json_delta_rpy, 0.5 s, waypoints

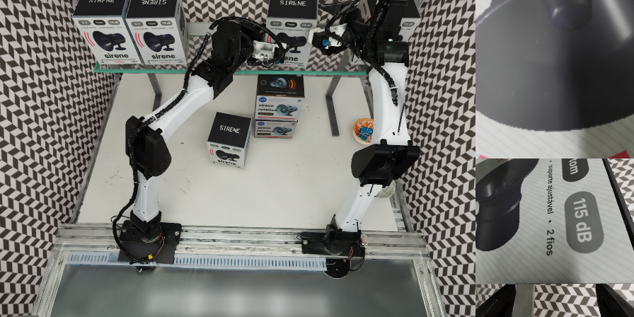R 512 -181 436, 66 71 -22, 30 2 95, 75. L 524 -28 406, 86 -51 0, -1 0 -100, 0. Camera -172 3 919, 46 3 -89, 6 -100 0

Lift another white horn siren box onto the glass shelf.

{"right": {"position": {"x": -2.3, "y": 15.7, "z": -32.0}, "rotation": {"roll": 0.3, "pitch": 2.7, "yaw": 2.6}, "grip": 0.82}, "left": {"position": {"x": -17.1, "y": -28.3, "z": -11.6}, "rotation": {"roll": 0.2, "pitch": -2.8, "yaw": -7.4}}}
